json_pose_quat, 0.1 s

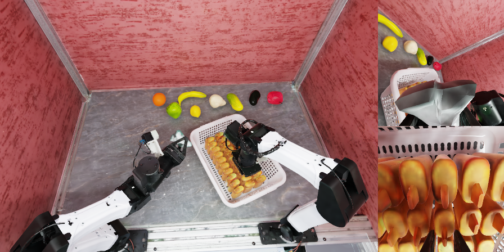R 213 -162 94, -1 -2 -100, -94 -35 2, 18. L 277 63 224, 82 -56 -9, -21 -44 87, 41. Camera -107 44 890, 56 -1 -83, -5 -100 -2
{"right": {"position": [0.213, -0.162, 0.094], "rotation": [0.010, 0.823, -0.569, 0.000], "gripper": 0.018}, "left": {"position": [0.277, 0.063, 0.224], "rotation": [0.500, 0.716, 0.172, 0.455], "gripper": 0.041}}

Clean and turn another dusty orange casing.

{"right": {"position": [0.210, -0.165, 0.111], "rotation": [0.005, 0.823, -0.569, -0.001], "gripper": 0.019}, "left": {"position": [0.277, 0.063, 0.223], "gripper": 0.030}}
